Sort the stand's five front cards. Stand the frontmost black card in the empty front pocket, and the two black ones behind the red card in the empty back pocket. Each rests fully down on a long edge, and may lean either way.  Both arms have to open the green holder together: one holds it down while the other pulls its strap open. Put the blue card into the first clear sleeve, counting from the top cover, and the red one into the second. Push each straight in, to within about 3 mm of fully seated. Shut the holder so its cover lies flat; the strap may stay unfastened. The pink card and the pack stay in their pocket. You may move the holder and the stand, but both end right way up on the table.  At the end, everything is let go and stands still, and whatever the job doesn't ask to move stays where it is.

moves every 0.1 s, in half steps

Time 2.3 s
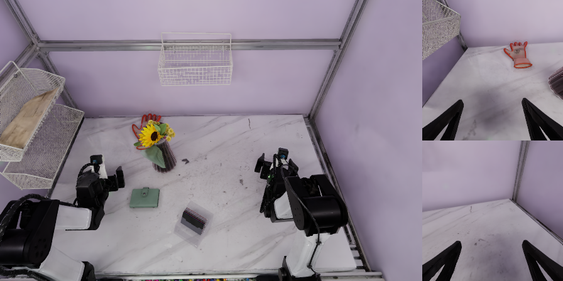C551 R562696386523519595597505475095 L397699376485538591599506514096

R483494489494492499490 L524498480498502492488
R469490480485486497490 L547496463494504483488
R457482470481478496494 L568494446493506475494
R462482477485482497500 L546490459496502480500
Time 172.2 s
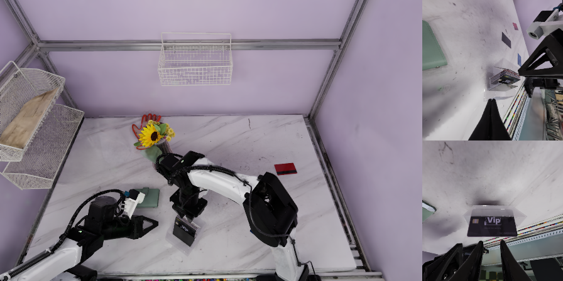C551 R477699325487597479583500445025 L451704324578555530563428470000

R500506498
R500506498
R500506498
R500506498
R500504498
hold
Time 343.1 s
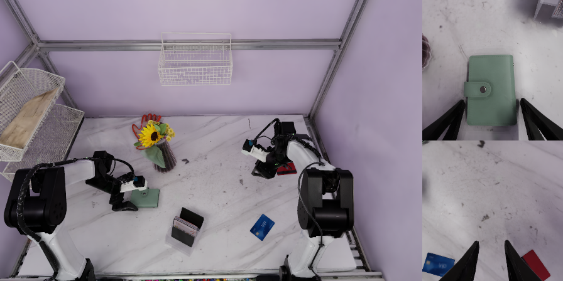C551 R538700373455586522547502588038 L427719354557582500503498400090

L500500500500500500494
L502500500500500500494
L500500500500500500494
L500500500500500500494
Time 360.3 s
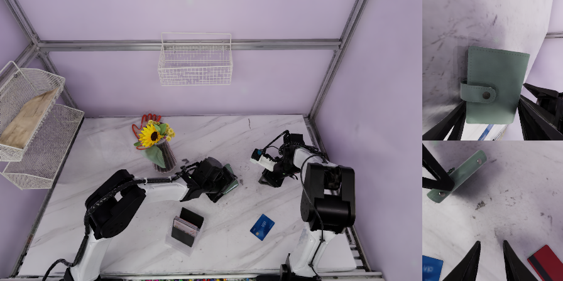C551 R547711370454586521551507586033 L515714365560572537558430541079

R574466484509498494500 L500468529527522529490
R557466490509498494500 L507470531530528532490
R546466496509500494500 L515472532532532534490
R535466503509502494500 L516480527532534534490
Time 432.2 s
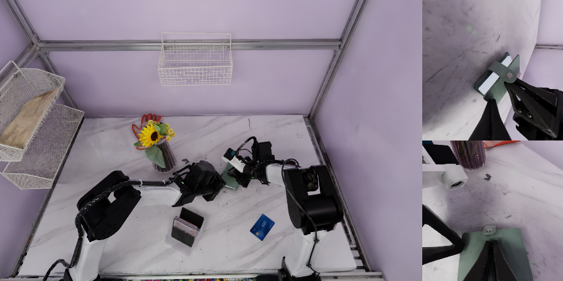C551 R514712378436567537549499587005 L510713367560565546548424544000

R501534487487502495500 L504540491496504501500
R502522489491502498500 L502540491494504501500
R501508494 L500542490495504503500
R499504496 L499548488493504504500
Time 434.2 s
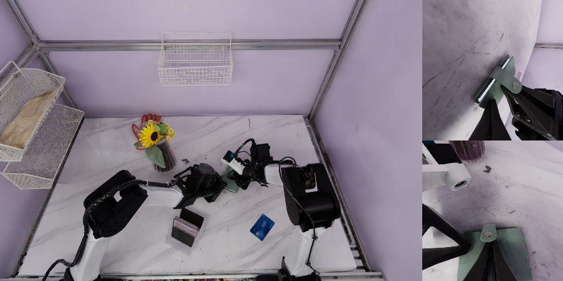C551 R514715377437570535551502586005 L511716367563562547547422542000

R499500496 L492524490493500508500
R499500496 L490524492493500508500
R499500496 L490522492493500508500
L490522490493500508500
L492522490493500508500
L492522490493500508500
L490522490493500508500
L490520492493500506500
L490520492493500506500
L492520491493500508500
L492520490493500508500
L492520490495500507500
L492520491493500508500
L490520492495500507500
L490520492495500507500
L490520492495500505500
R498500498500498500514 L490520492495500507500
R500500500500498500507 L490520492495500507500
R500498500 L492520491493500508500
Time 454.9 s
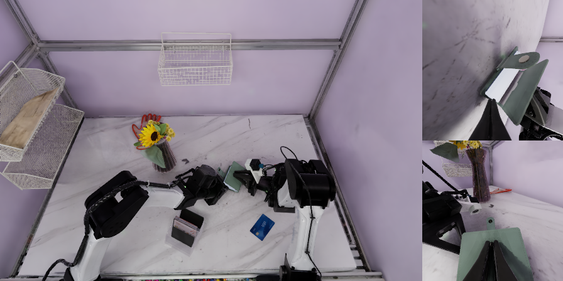C551 R519707375411513544545504589005 L513718364564564541549424542000

L493524506
L493522506
L493524506
L493522506
L491520504
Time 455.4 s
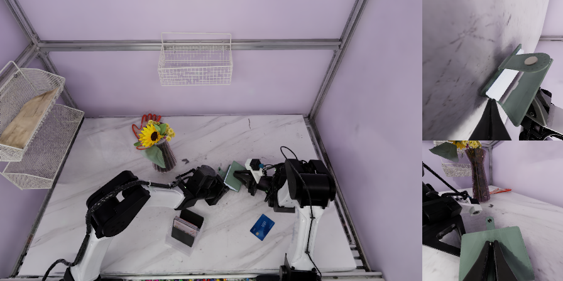C551 R519707375412513545546504589005 L513718364566563541548423542000

L489518504
L489516504
L489518504499496504500
L489518504499496504500
L489516504499496504500
L489516504499496504500
L489518504499496504500
L489518504499496504500
L489518504499496504500
R498502498 L489518504499496504500
R498506498 L489516504499496504500
R498508498 L489516504499496504500
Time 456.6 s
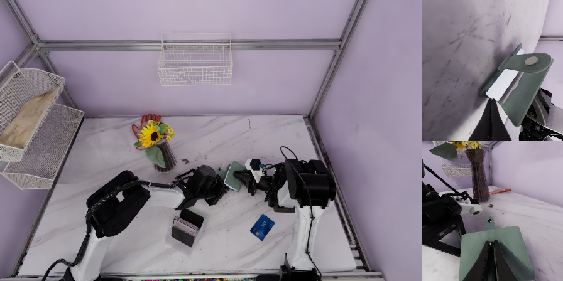C551 R519707375412513545546504589005 L514718364566563541548423542000

R498510498 L489518504499496504500
R498510498 L489518504499496504500
R498510498 L489518504497496505500
R497510497 L488516503497496505500
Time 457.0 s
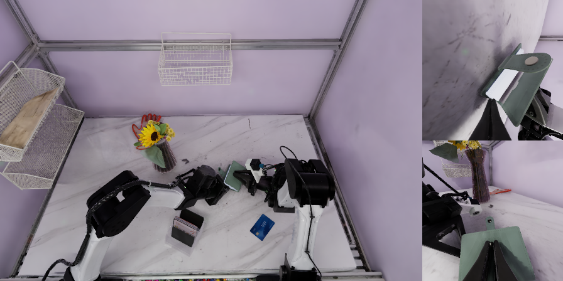C551 R519707375411512545545504589005 L514718364566563541548423541000

R497510497 L488516503497496505500
R497510497 L488516503497496505500
R499510496 L486516503497496505500
R499508496 L486518503497496505500
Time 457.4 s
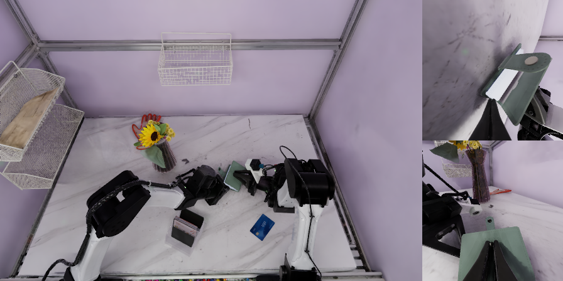C551 R519708376411512545545503589005 L514718364566563541548423541000

R499508496 L488516503497496505500
R499508496 L486518503497496505500
R499508496 L486516503497496505500
R499508496 L488516503497496505500
R499508496 L486516503497496505500
R499508496 L486518503497496505500
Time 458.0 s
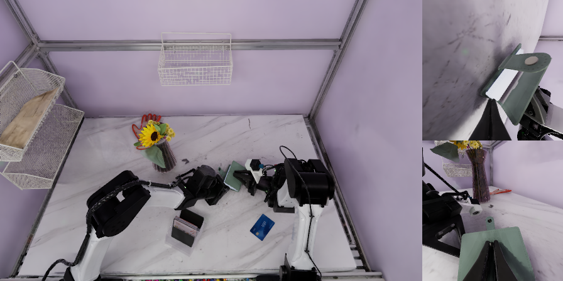C551 R519708376411512544545502589005 L514718364566563541548423541000

R499508496 L486518503497496505500
R499506496 L488516503497496505500
R499506496 L486516503497496505500
R499506496 L486518503497496507500
R499504496 L486516503497496507500
R499504496 L486516503497496505500
R499504496 L486516503497496505500
R499504496 L486516503497496507500
R499504496 L486516503497496505500
R499504496 L486516503497496505500
R500504498 L488516503497496505500
R500504498 L488516503497496507500
R499504496 L486516503497496507500
R499504496 L488516503497496505500
L486516503497496505500
L486516503497496507500
R500502498498500500514 L488516503497496507500
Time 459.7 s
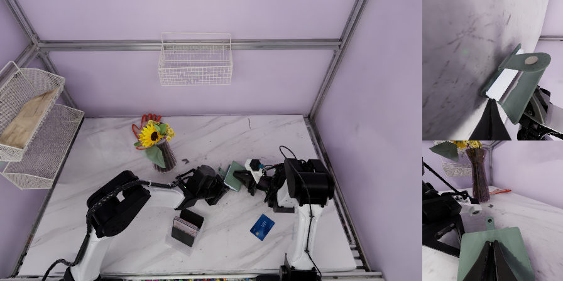C551 R519708375411512545545502589008 L514718364566563541548423541000

R500502498498500500513 L488516503497496505500
R500500500500500500507 L486516503497496505500
R502488508 L491504504
R508478519512504499500 L490506502
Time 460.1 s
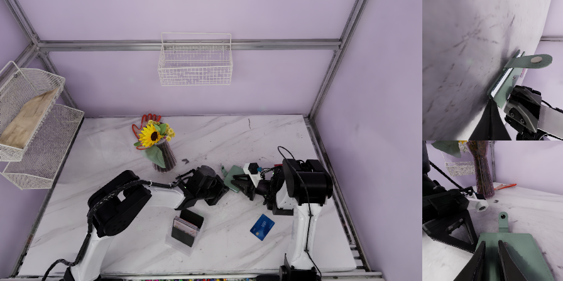C551 R517712371410515541542511590018 L513720364566563540548423542000

R512472526516508499500 L490508502
R512474528516508499500 L492506500
R512474526516508499500 L492506500
R509476525514506499500 L495504497
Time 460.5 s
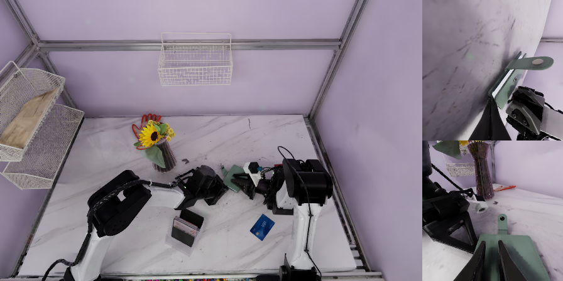C551 R517711373410513541543508590018 L513720365565564541548423542000

R506482519510506498500 L495504497
R505488513506504499500 L495504497
R506492507 L495504497
R503494505 L495504497
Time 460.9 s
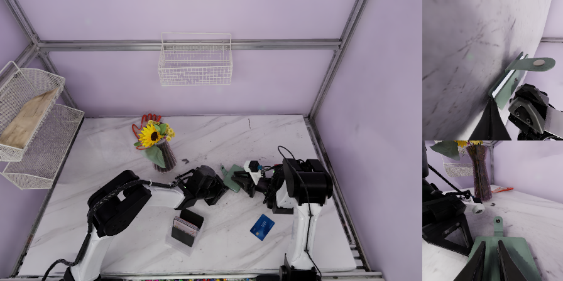C551 R518710374411513543544506590018 L513720365565564541548423542000

R503494503 L495504497
R502494502 L495504497
R502494502 L497504497
R502496500 L497504497
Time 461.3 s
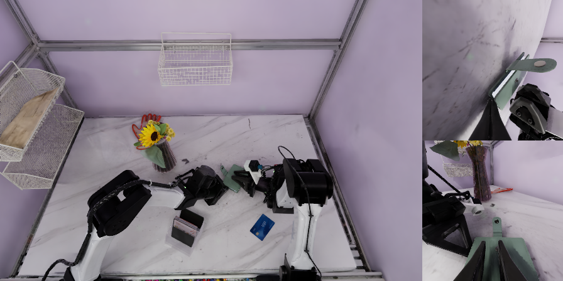C551 R518709375411512544544505589018 L513720365565564541548423542000

L497504497
L497504497
L497504497
L497504497
R511488494 L497504497
R520472489 L497504497
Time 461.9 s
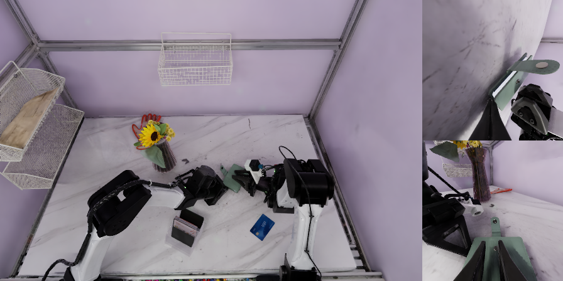C551 R519707375411512545545504589018 L512720365565564541548424543000

R524466487496498491500 L498502498
R519472482488496482500
R508490482479494470500
R506506489471492461500
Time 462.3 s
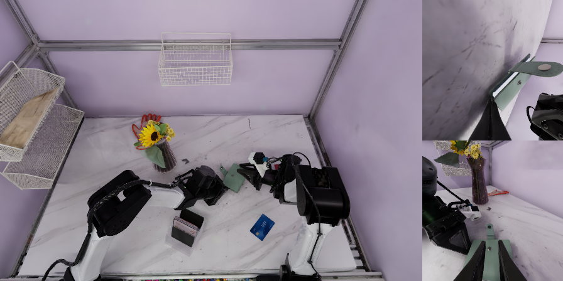C551 R523697376413519546546498589018 L512720365565564541548424543000

R509520492464494455500
R509532484456496450500
R506538472454496449500
R505534468454496449500
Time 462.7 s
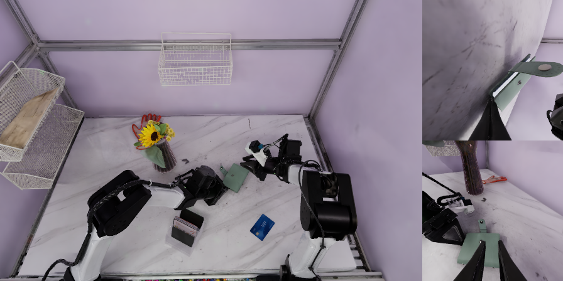C551 R526695380421543543547498588018 L512720365565564541548424543000

R503526469458494448500
R506518470460494447500
R506514472462494447500
R504516472462494447500
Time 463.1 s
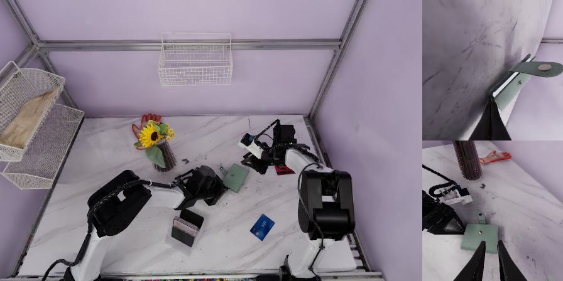C551 R527693381434566536546497589018 L512720365564564541549424543000

R504522472462494447500
R504532471458494448500
R506542470456496448500
R508542470456496446500
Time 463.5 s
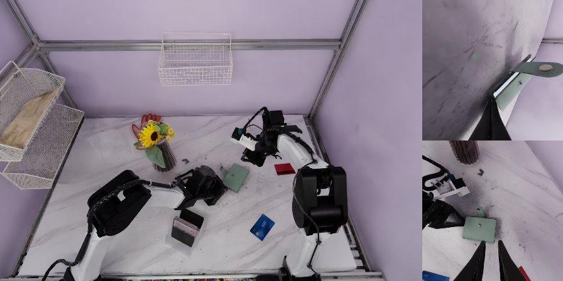C551 R527691382452584527544496590018 L512721365564565541549424543000

R510536471458496446500
R511530473458496448500
R512532469462498455504
R513534466465500462500
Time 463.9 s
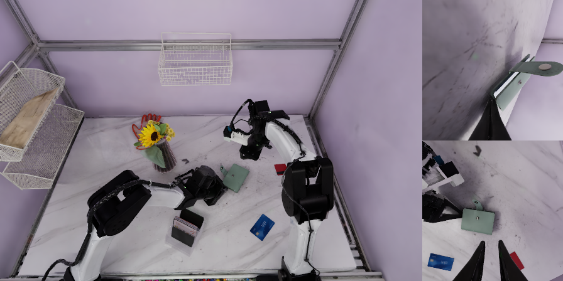C551 R528691383472594517542496591020 L512721365564565541549424543000

R510534463470500476500
R507530468476500485500
R502528473482498492500
R498526480484498493500
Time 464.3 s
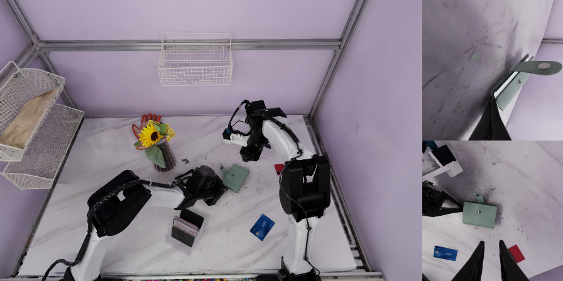C551 R530692381479597513543498590021 L512721365564565541549424543000

R494526483485498495500
R493522485487498497500
R494514489492498500500
R497504495
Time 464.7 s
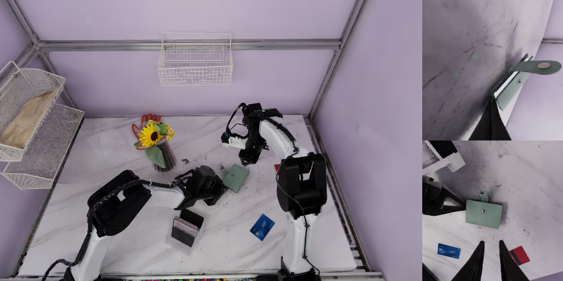C551 R529695379481598506542502591021 L512721365564565541549424543000

hold
hold
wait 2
R481522498499506496500 L499498496
R462546496496514491500 L498496492
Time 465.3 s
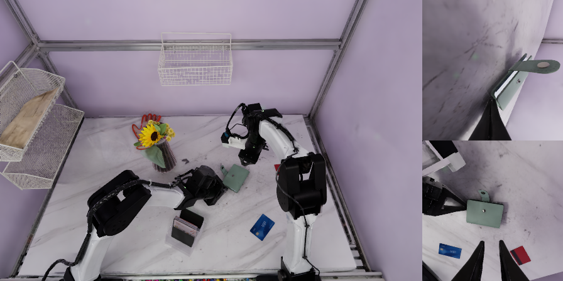C551 R528695379481598506543503590021 L512720365564565541549424543000

R458554495493514487500 L496496493
R461570492491518486494 L498494490
R476568495492522483494 L500494490
R485560497495522485500 L502492489
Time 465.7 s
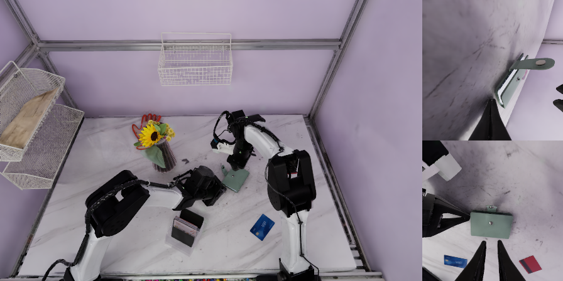C551 R520704378487599503548504587016 L510721364564565541549425544000

R491544498497518488500 L504492491
R498542498498512492500 L504486489
R503540497499508494500 L504482489502502500500
R503540497499504494500 L504480489
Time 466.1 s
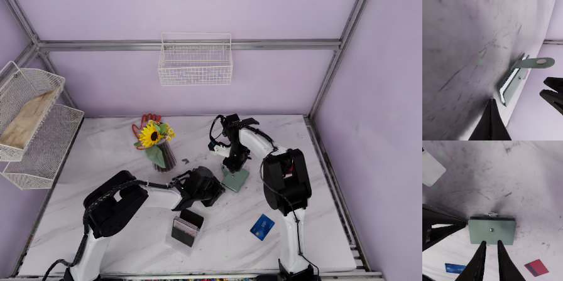C551 R519708378490599503553503585016 L509721363563566541550425544000

R501540496 L507476492
R501534496 L511474494504502499500
R501530496 L511470494506504499500
R503528497 L511464494506504499500
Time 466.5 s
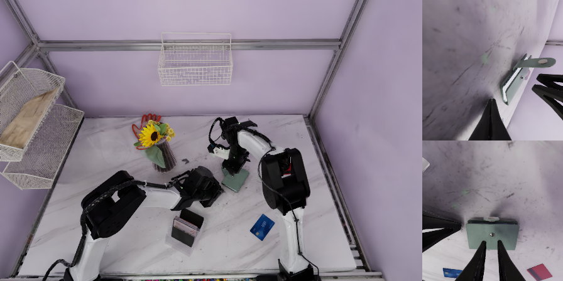C551 R518711378490599503553503585016 L508721363561569540551428546000

R505530497 L513458493507504496500
R505528495 L515458495509504494500
R505524493 L520456498510504492500
R505520495 L525458501510504492500
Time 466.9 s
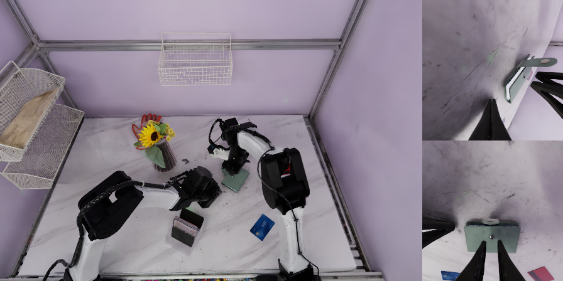C551 R518712378491600503553502585016 L506721362558571540553430547000

R505518493 L527456502510506490500
R505518493 L529456504512506489500
R505514493 L529456504512506489500
R503508497 L528458504512504489500
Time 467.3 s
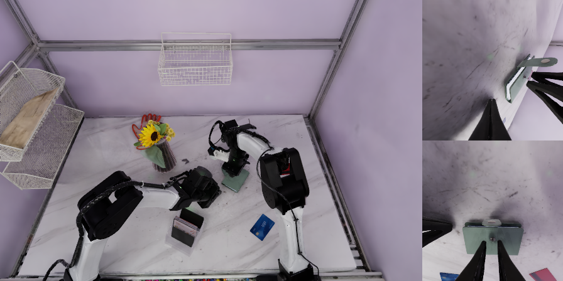C551 R519714377492600502554502584016 L505721361558571540554430547000

L526458507510504490500
L526460509510504490500
L523462509510502490500
L519468510508502490500
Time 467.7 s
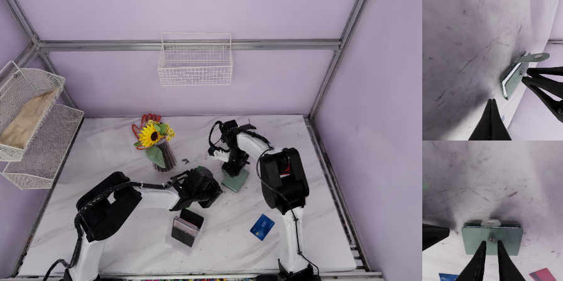C551 R519714377492600503554502584016 L507718361559570540553428545000

L517474511506500490500
L512482510505500493500
L510488506
L505496503
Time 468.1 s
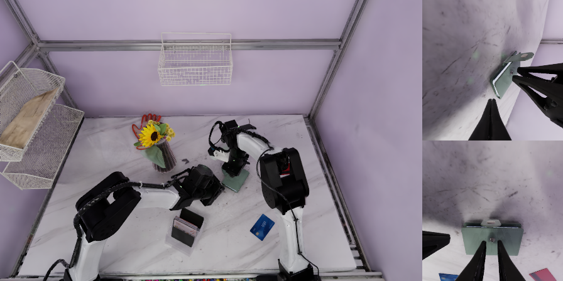C551 R519714377492600503554502584016 L508715363562566542551425543000

hold
hold
L500504498
L500504498
L500504498
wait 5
R502504498
R502508498500502500500
R503510497
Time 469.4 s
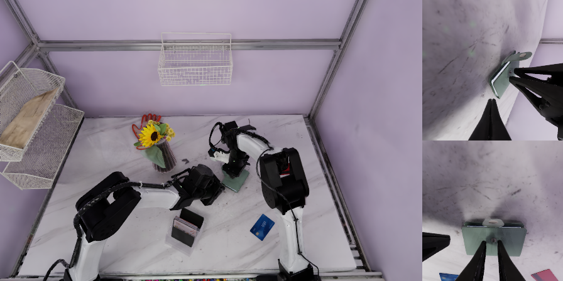C551 R519716376493600501554503584016 L509715363562566542551425543000

R502508502502504502500
R501506504504504501500
R500504508505504503500
R498502509
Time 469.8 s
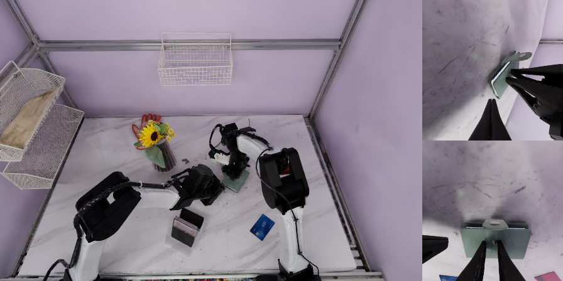C551 R520717375493600501554503584016 L509715363562566542550425543000

R499504506
R499504504
R499504504
R499504504
R499504504
R499504504
R499504504
R499504504
R499504504
R497504505
R497504505
R499504504
R499504506
R499504506
R497504505
R497504505502500502495
R497504505502500502495
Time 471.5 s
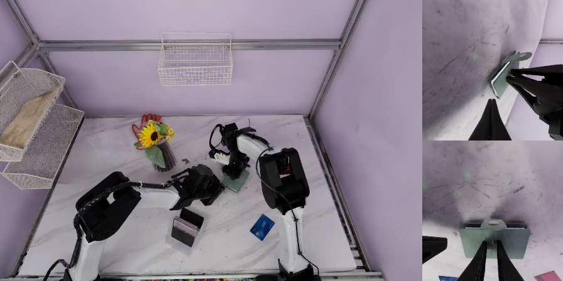C551 R520717376493600502555502584013 L509715363562566542550425543000

R497504503502500502495
R496504501500500502495
R496504501500500502495
R498504498500500502495
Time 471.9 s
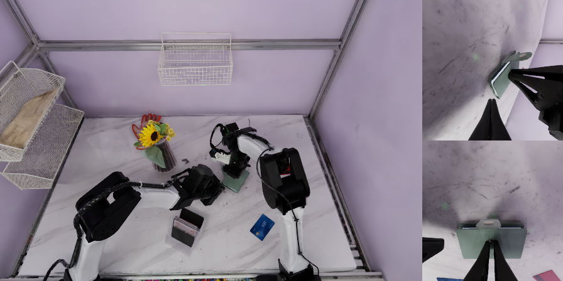C551 R520717376493600503556501583005 L509715363562566542550425543000

R495504497498500502495
R495504497
R495504497
R495504497498500502507
R495504497
R495504497
R495504497
R495504497
R495504497
R495504497
R495504497
R495504497
R495504497
R495504497
R495504497
R495504497
R495504497
R497498497504498511500
R497490497511500522500
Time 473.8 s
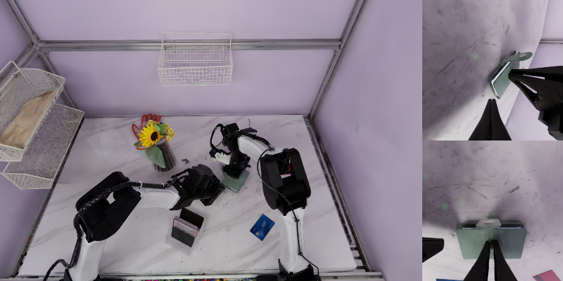C551 R520717376492600505556500583004 L509715363562566542551425543000

R499484494518498535500
R495478495524498544500
R497476495525496548500
R497472495527496547500
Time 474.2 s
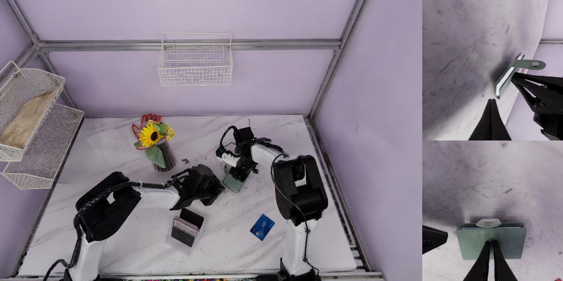C551 R521715376473594519556500583004 L509715362562566542551425543000

R497472495527494547500
R499470494527494547500
R499470494529494547500
R501468494529494547500
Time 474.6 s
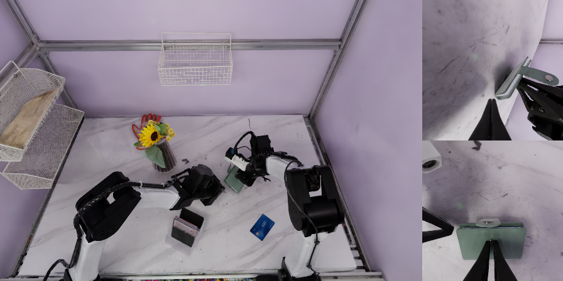C551 R523713375452582532556501583004 L509715362562566542551425543000

R500468492531494547500
R502466491531494547500
R502466491531494547500
R504466491531494547500
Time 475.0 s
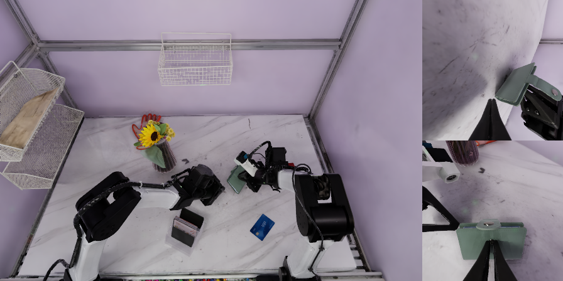C551 R525711373435563543556502583004 L509715362562566542551425543000

R504466491531494547500
R504466491530496545500
R503468493527496541500
R504468501527496539500
